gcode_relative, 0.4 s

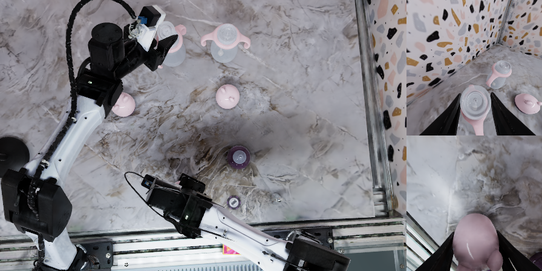R 156 8 35, 11 18 -98, 87 -50 0, 66. L 553 16 187, 63 -67 -41, -72 -69 2, 47. Camera 221 -45 943, 10 -2 -99, -6 -100 1

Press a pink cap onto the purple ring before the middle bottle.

T1 G91 G1 X-0.2 Y1.2 Z1.4 A0.3 B0.0 C0.0 S54.8
T2 G91 G1 X0.5 Y0.0 Z1.2 A0.2 B0.0 C0.0 S43.1
